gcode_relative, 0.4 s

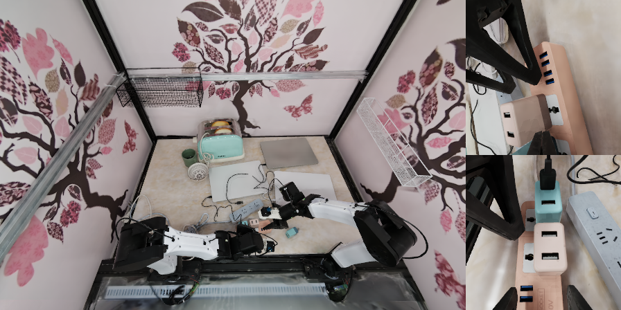R 168 -62 63, -13 74 -66, 99 16 -1, 44. L 131 -4 72, 57 -43 -70, -73 11 -67, 0. Camera -125 70 883, 64 0 -77, -1 -100 -1

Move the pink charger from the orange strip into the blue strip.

T1 G91 G1 X0.0 Y0.0 Z0.0 A0.2 B0.0 C-0.1 S44.0
T2 G91 G1 X0.4 Y0.4 Z-0.1 A0.1 B-0.2 C-0.2 S0.0
